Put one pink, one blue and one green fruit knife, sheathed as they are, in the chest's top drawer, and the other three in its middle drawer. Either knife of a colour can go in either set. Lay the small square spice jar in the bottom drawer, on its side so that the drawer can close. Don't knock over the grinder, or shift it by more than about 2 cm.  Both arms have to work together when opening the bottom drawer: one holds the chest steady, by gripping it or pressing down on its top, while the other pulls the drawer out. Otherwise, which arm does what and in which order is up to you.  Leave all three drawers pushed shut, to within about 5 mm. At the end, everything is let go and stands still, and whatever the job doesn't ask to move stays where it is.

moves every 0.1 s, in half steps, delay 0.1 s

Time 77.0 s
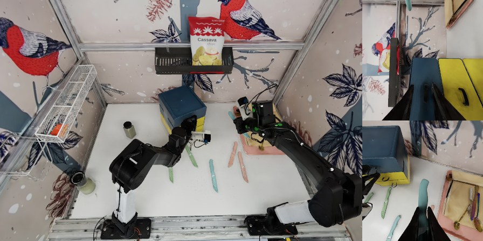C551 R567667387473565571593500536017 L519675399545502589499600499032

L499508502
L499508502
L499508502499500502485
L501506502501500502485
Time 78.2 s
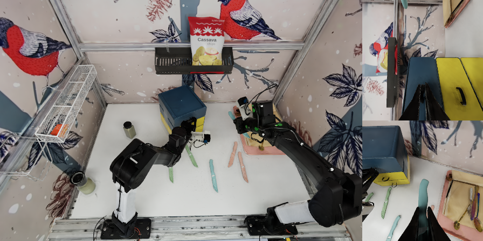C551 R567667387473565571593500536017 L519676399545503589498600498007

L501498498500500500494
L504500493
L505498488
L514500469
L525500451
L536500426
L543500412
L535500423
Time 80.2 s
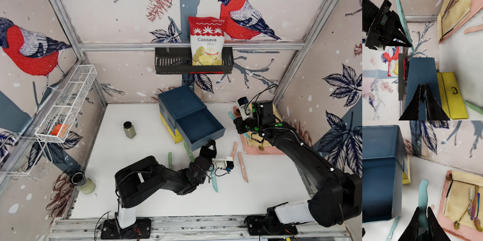C551 R567667387473565571593500536017 L539676365543503590498600498007

L500494485
L500494485
L500494485502504499528
L498494486502504499528
L498496488502504499520
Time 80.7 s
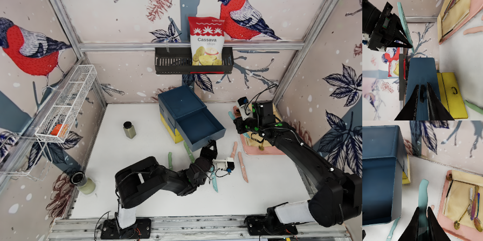C551 R567667387473565571593500536017 L540677363544503590496600498033

L496492495
L498488499
L498490501
R477484492496502499490 L498496501
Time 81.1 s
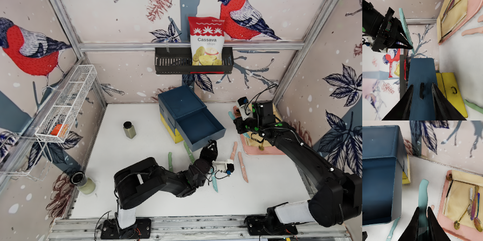C551 R567667387473565571593500536017 L539676362545502589497600499033

R452466485493506498490
R444456486494508500490
R439448483496512499490 L495502491
R444456481491518498490 L492502479
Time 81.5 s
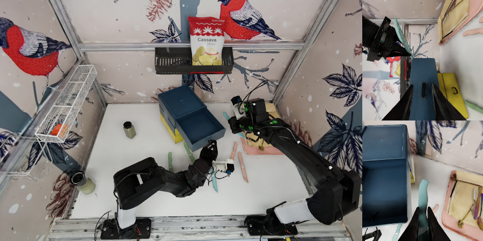C551 R557662385473568568593500538017 L539676362545502589497600499033

R440462480489520497490 L488500468
R461474487491518498490 L493498475
R462488486491520498490 L481500470498494494500
R456494486491522497490 L467506466495490491500
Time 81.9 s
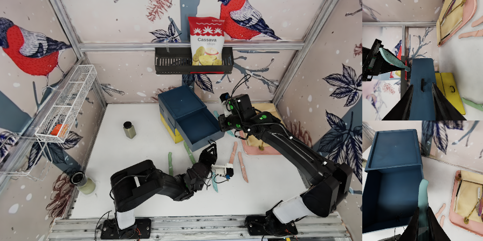C551 R546659382477572565594500534017 L538676357547502588497600499033

R438492487491522497490 L457510452493488490500
R450490488494516500490 L467502468495490489500
R460498491493520498490 L454506480492484479500
R458504494493522498490 L440516487486478473500
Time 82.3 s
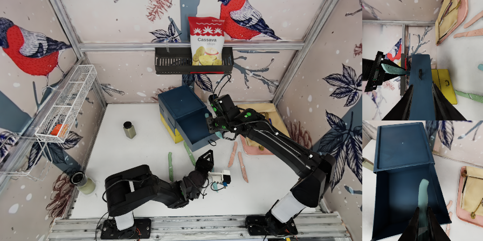C551 R535660379481576562596500529017 L533677351545502589501600497033

R449504498495522497490 L434524482483476472500
R463504494496516499490 L428526484481474466500
R493498498499514498490 L421526488479470458500
R513486500502512499490 L436522494484474467500
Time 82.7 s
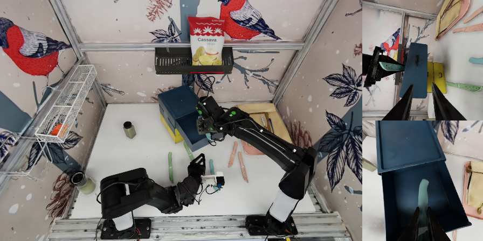C551 R527663378486579560597499525017 L523682347536505593514598489033

R514480506504510501490 L435524500483472463500
R510478505505506503490 L434528503480470460500
R508478506505506503490 L423538506477468457500
R506482507505504503490 L420542511474466456500
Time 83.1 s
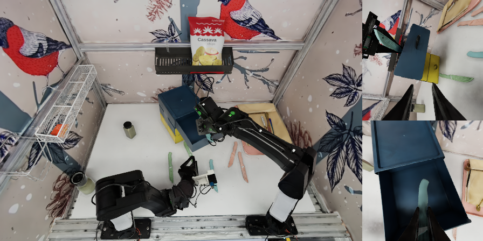C551 R528663378487579560597498522017 L513684346526508596533593483033

R506486505 L424548517472466456500
R505492503 L425554522471464459500
R502492501 L428558524472464461500
R502494499 L432562524470464463500
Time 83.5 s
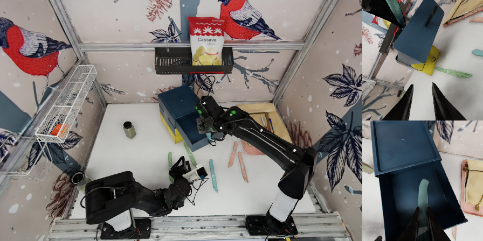C551 R528662379488578561598498521017 L504688349515515598557579479033

R499494498 L436564523470464463500
R499494498 L440562522470466463500
R500494500 L450556521470466461500
R499494498 L458552521471468459500
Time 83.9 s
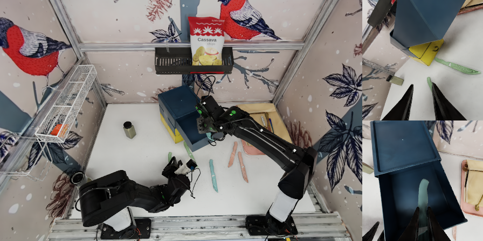C551 R528662379488578561598498521017 L494696353503527596575564480033

R499494498 L468548518471468459500
R500496500 L469550514471468459500
L473550508470468461500
L475550506470468461500
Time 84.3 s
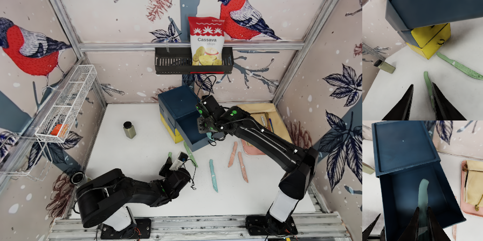C551 R528661379488578562598499521017 L490702356496539592590542486033

L479550500470468461504
L481552493470466461504
L486552488471468465500
L487550485473472473500
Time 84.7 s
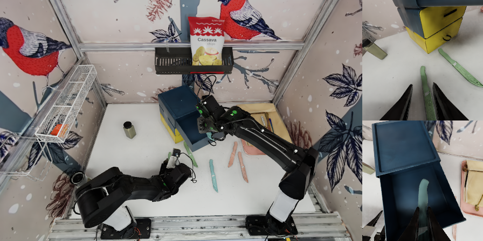C551 R528661379488578562598499521017 L489706356495551586598519495036

L487546483475476480500
L485536486480480487500
L488530487483482491500
L488528489485482492500
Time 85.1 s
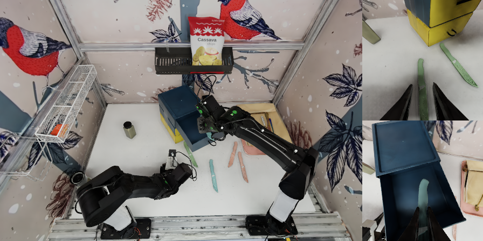C551 R528661379488578562598499521017 L489710353495559581600505502036

L488528489485482492500
L488528489486484494500
L489522491487488500500
L488518495491490505500
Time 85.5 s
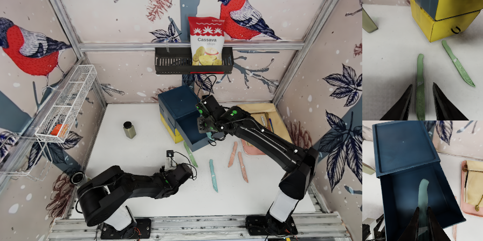C551 R528661379488577562598499521017 L490713352496563577600498508036

L489514497494492508500
L487512500495494510500
L487510500495496510500
L487510500495496512500
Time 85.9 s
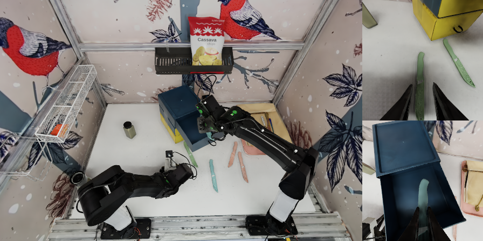C551 R528661379488577562598499521017 L489713352495564576600497509036

L489508499497496509500
L489506499498498507500
L490502501
L492498502
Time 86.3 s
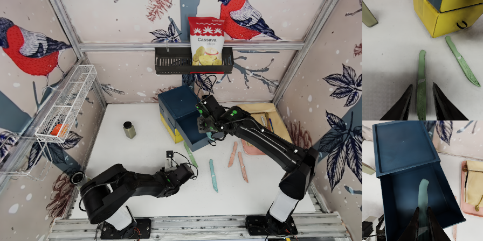C551 R528661379487577562598499521017 L489714351493566575600500510037

L494498502
hold
hold
hold
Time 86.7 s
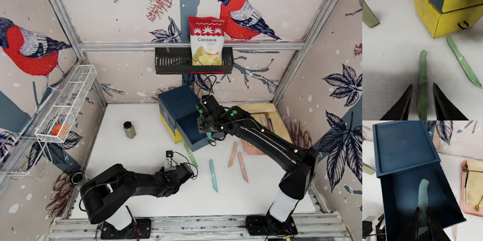C551 R528661379487577562598499521017 L488714352492566575599501511037

hold
R501512510 L498506509
R502520522498498499490 L499512517
R504538543495496497490 L499524532
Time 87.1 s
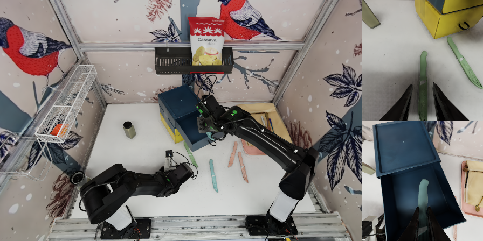C551 R529661380487577562598500521017 L487714353491565575599501512037

R503554560493494496490 L501534539
R490558566493494496490 L505540532
R482548564495494497490 L513540521501506496500
R472530554500494500490 L516536512500508494500
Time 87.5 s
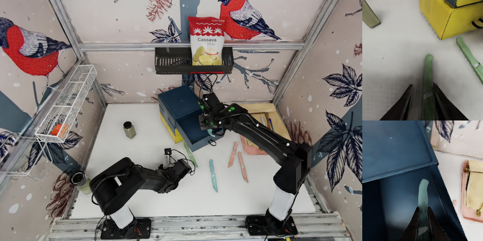C551 R531670389489581558598498521017 L485720358487565575599504514037

R473520548503494503490 L512534507500506494500
R481528533507496504490 L509526502498506494500
R487540520507498504490 L507522496497506497500
R490548509509498503490 L503520491494506500500
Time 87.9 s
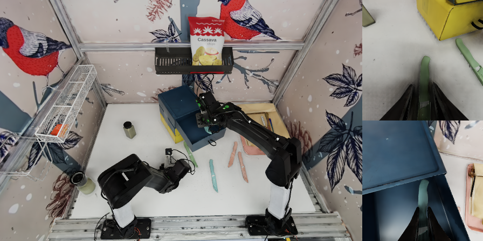C551 R528675394487579560597498523017 L487722360489563577599500513037

R493542506509498503490 L503522489492506500500
R492508509512498505490 L503522489492506500500
R495498504507500504490 L503522489492506500500
R496496501502500501514 L500520487492504500463
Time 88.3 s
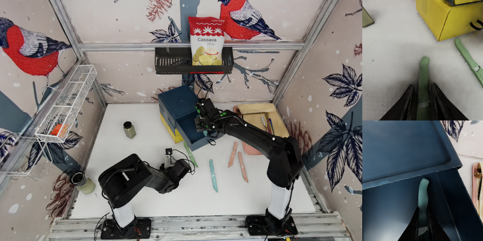C551 R527680395486577562597499524017 L487722361490562578599500513037

R499496498502500501512 L500520487492504500463
R499496498502500499510 L500520487490504501483
R499496498 L500520487490504501483
R499494498 L500520487490504501483
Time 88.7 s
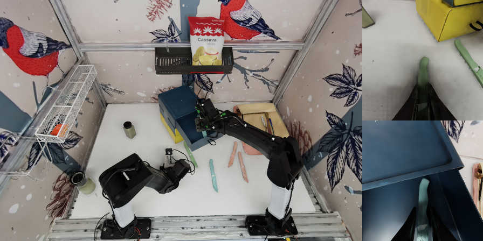C551 R527681395486577562597499524029 L487722361490562578599500513017

R501494498 L500520487490504501490
R504476493 L501510483492504500490
R505460490 L503498480494504500490
R509426474 L504476478496504501490
R510396464 L502452479
R520384435504502501500 L494418502499500498490
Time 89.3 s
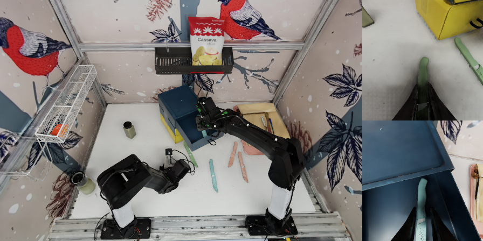C551 R528673393486576563597498524029 L486721358490564576599503511017

R535390414507502502500 L489390533501496496490
R557432410504506499500 L492380548500496494490
R570472419499508498500 L488386550499496496490
R575506430496510495500 L488400535496498499490
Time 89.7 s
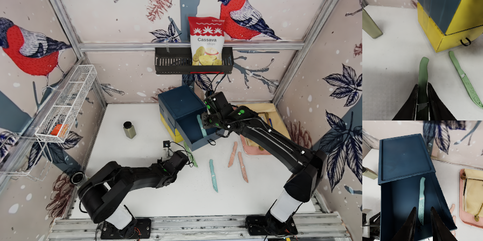C551 R534655380482571568597501524029 L485705364491564576599498514017

R549520456494508493500 L491432517
R549524462496508495500 L493426517496500499490
R556526463499508496500 L493414519
R569534452499510498500 L493390527501498496490
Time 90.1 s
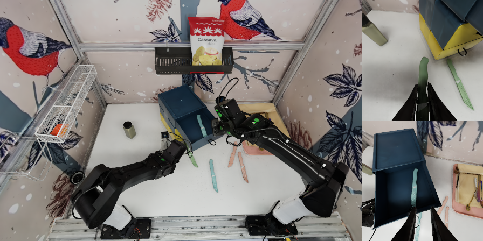C551 R543659372486573567598498522029 L483698367489569572599501514017

R549514469502508501500 L496402522505498494490
R546518480505510503500 L498404515503498495490
R546536486505510503500 L497408509499498496490
R558560478502510501500 L498390515498498494490
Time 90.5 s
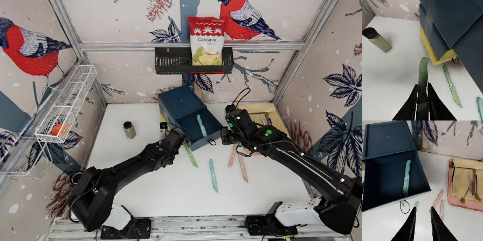C551 R552662365488572569598498519029 L483686370490570571599499515017

R542540487502508501500 L498408513501498496490
R532536495507508502506 L502414508499496496490
R529544500507506504506 L509420502496496499490
R542568494504508501500 L516404506495496497490
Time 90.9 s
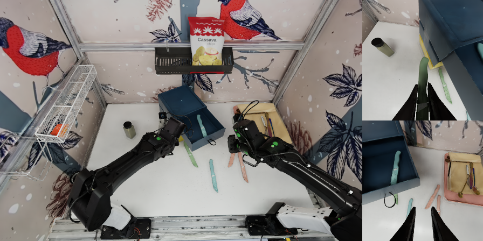C551 R560671362490571570599499515034 L484674373490571570599498516017

R533548499504506501500 L513420502498496494490
R523542501507504502500 L522432496498494494490
R522548504507502504500 L535440492494494495490
R533568499505504503500 L555430496494492495490
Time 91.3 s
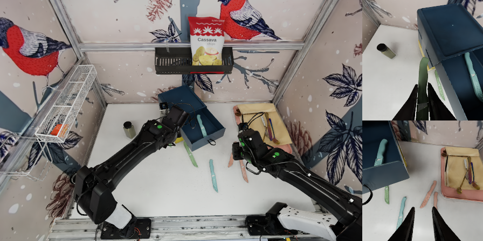C551 R567680360494570571599498511034 L488664375491573567598497517017

R521550502 L541438496498492494490
R516546504506500505500 L541454492499490496490
R516550506508500506500 L547472490497490497490
R527570498506502505500 L570472496499490496490
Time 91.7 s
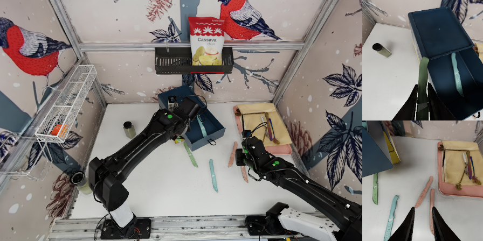C551 R573690358496569572600497508034 L498658375492576564598495518017

R516550499506500505500 L551474495501490498490
R513544502506500507500 L545482497503490497490
R515542502508500506500 L543486498504488499490
R522554498507502504500 L553488503505490496490
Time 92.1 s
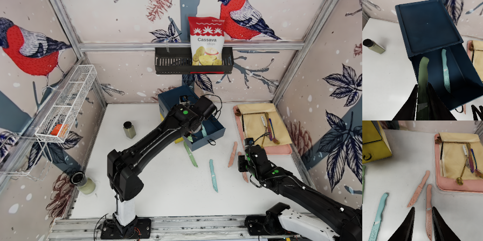C551 R578701356498568573600498506034 L508659376492578562598495520017

R518550497506500505500 L553490503505490496490
R511534501507498504500 L537492499506490498490
R506520505508498506500 L527486500508490498490
R503516503506498505500 L519484501508492498490
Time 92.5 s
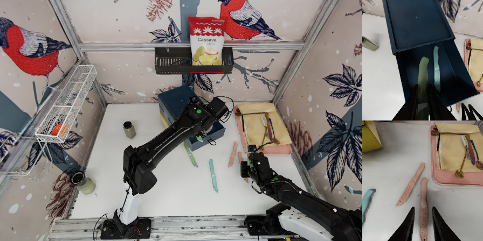C551 R582709354499567574600497504034 L518662376491579560598495521017

R503514503506498505500 L517482501508494498490
R502514501 L515480502510494497490
R502516499 L515480502510494499490
R502516499 L515480502510494499490
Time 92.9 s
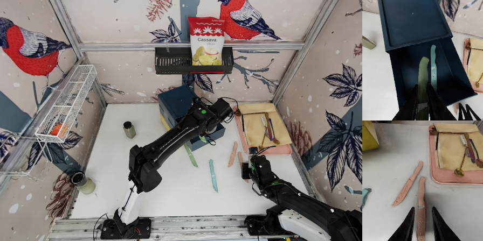C551 R584711354499566575600498503034 L521663377491580560597494522017

R502516499 L515480502510494499490
R502514499 L511482501508494500490
R498512499 L504478501508494500490
R496508499 L500476500508494500490
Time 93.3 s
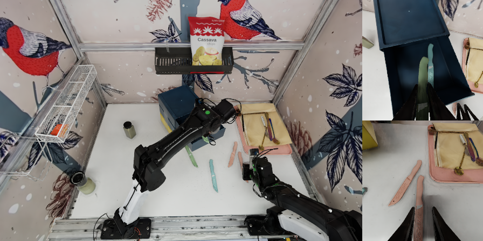C551 R585713353499565576600498503034 L523664377491580560597494522017

R494508500 L496474499510496499490
R496508499 L496476499510496499490
R496508499 L498476501510496499490
R496510499 L498472501510496497490
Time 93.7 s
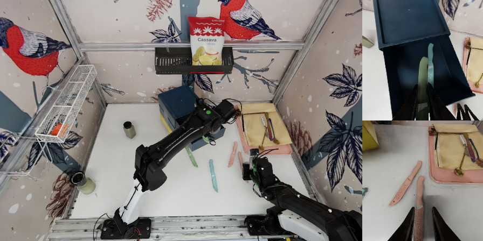C551 R585713354498564577600499504034 L523664377490580559597495523017

R498508499 L498474501510496497490
R499506498 L498476501507498496490
L498480501505498496490
L498482501
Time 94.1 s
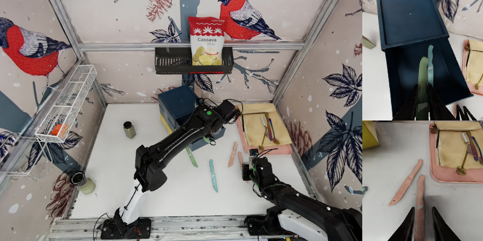C551 R584714353497565576600499505034 L523663377489578561597495524017

L498484501
L498490499
L499492498
L499494498
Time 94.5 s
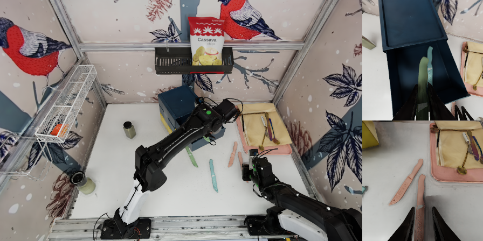C551 R584714353497565576600499505034 L523661377490577563597493524017

hold
hold
hold
R498506507 L500510508499498498490
R496510514 L499518517498498494490
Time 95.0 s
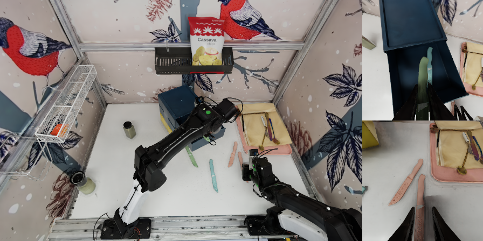C551 R584714354497565576600499505034 L523661377490577563597493524017

R490522524 L498536536497494489490
R487524533 L498554551495492485490
R489522534507500502500 L496556562495492485490
R491516532512500505500 L497552566496496487490
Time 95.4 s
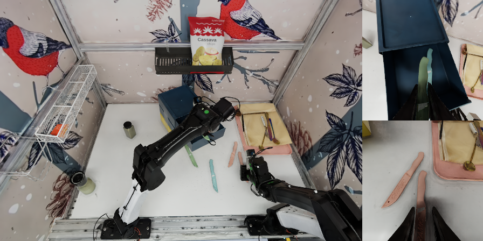C551 R584721355498570572600498505034 L522665382491578562595488528017

R493508527514500504500 L502544562497500490490
R494512516509500503500 L503548560497504497490
R497512505 L506564546499506502490
R499512498 L509578537502506506490
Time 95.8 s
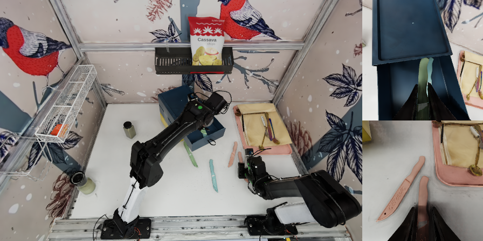C551 R583722360497564577600500504034 L520666390495577564594482530017

R502512493 L508586527507504508490
R502512491493498498500 L504574522512502507490
R502512491493498498500 L503548518518502503490
R502514491493498498500 L503534518521502502490
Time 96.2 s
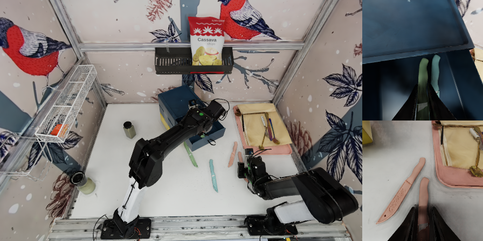C551 R583722360496563577600500505034 L519679391491576565595486529017

R502512491493500498465 L506520515515502500490
R502512491495500497465 L508516512509502502490
R503512491495500497483 L509514510
R503512491495500497483 L504516507
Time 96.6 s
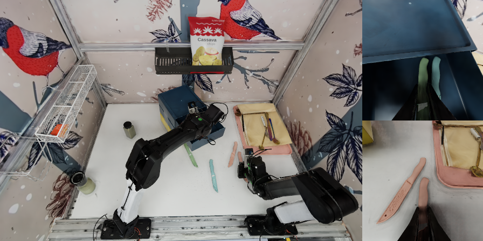C551 R582722360496563577600500505018 L520679393492571570594483529017

R503512491495500497483 L503518503
R503502489 L503520503499504504514
R504490484 L502520501499504504512
R502466485499500498490 L502518499499502504510
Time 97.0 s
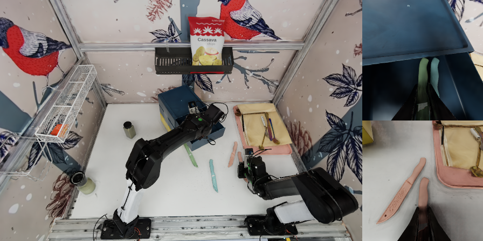C551 R583722359496564576600500505018 L520680393492571570595483527028

R501444489 L500514500
R493424519506500498490 L501498498
R488412543504498499490 L502484493496500501500
R483406561 L503472489
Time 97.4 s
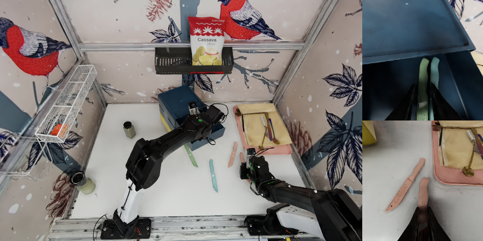C551 R583715358497566575600499506018 L520680393492570571595484527028

R487428548 L502474491
R483412547502494499490 L505450475
R480392552500492500490 L506426457
R471354565502492499490 L499402434502500501500
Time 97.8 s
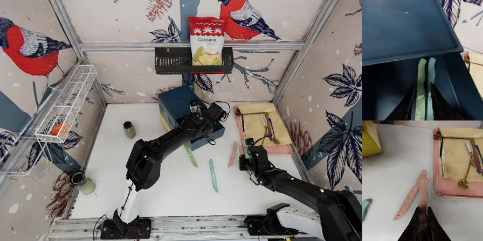C551 R580704365497569572600497508018 L522672391493570571595484525028

R466342562504490499490 L487402414506498505500
R465370538498490499490 L446436418501498510500
R468398520495492497490 L417450437501498510500
R466412510493492498490 L396464454500498508500
